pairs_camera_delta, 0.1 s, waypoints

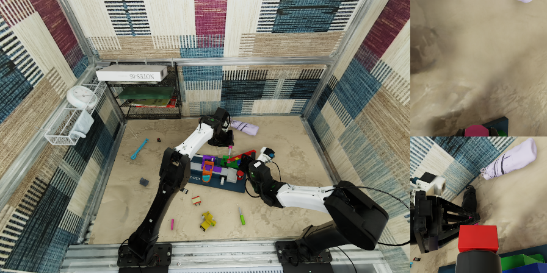R 182 92 857, -14 -53 84, 71 54 46, 16. L 130 40 974, 54 40 74, 84 -18 -51, 18. Camera 863, -1 -63 -78

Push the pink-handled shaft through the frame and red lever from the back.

R: position x=-1 y=+0 z=+0 rotation rx=+0.0 ry=+0.2 rz=+0.1 grip=-5 | L: position x=+2 y=+4 z=+1 rotation rx=-0.4 ry=-0.3 rz=-0.1 grip=-6
